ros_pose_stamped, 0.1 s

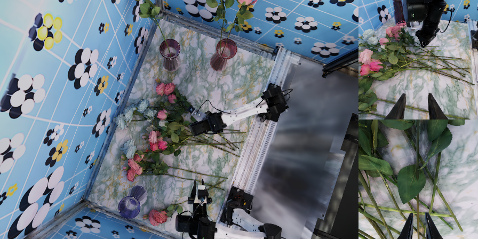R 312 -63 65, 17 -6 -98, -29 -96 1, 15. L 245 215 220, 30 -83 -47, -94 -34 0, 29. Camera 405 40 1210, 2 -6 -100, -93 -36 0
right_pose: {position: {x: 0.3120, y: -0.0633, z: 0.0650}, orientation: {x: 0.986, y: -0.143, z: 0.086, w: 0.017}}
right_gripper: {position: 0.0151}
left_pose: {position: {x: 0.2446, y: 0.2152, z: 0.2204}, orientation: {x: 0.702, y: -0.490, z: 0.423, w: 0.298}}
left_gripper: {position: 0.0291}

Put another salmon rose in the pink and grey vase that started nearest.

right_pose: {position: {x: 0.3121, y: -0.0623, z: 0.0468}, orientation: {x: 0.988, y: -0.132, z: 0.083, w: 0.014}}
right_gripper: {position: 0.0152}
left_pose: {position: {x: 0.2446, y: 0.2152, z: 0.2204}, orientation: {x: 0.703, y: -0.490, z: 0.422, w: 0.297}}
left_gripper: {position: 0.0300}
